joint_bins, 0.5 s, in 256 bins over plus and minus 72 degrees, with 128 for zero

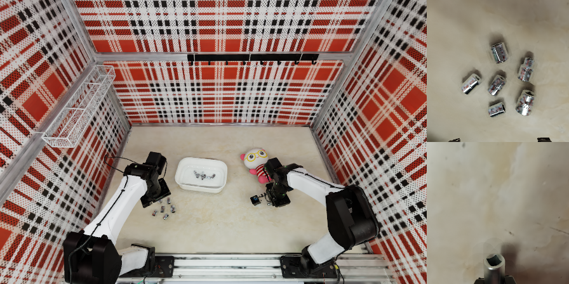R joints 21 93 55 -54 1 -85, 245 -218 31, -3 -2 -100, 97 25 -3, 11. L joints -10 73 59 -70 -6 -40, 222 282 126, 12 8 -99, 51 -86 -1, 49. Camera -114 51 886, 64 0 -77, 0 -100 0

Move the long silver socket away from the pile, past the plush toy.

128 128 128 128 128 128 0 128 128 128 128 128 128 147
